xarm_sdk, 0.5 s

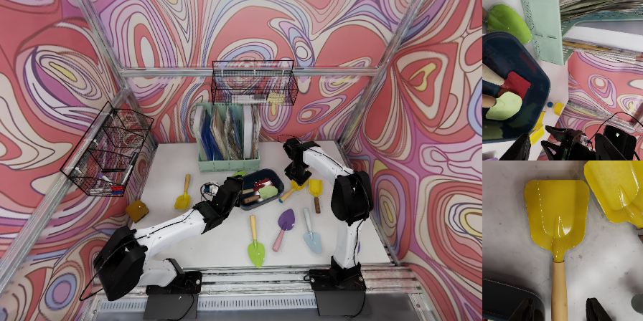R 393 -210 98, 10 -13 -99, -74 -68 2, 40. L 321 57 198, 85 -32 -42, 43 -5 90, 52. Camera -127 55 880, 64 -1 -77, -2 -100 0
right.set_servo_cartesian([393.4, -210.5, 97.6, 179.0, -9.5, -47.2])
right.set_gripper_position(355)
left.set_servo_cartesian([320.5, 57.4, 198.4, 115.2, 5.5, 72.1])
left.set_gripper_position(457)

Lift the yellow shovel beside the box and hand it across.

right.set_servo_cartesian([393.1, -210.5, 97.5, 178.9, -9.5, -47.2])
right.set_gripper_position(362)
left.set_servo_cartesian([323.5, 59.3, 206.5, 113.5, 6.1, 73.0])
left.set_gripper_position(460)
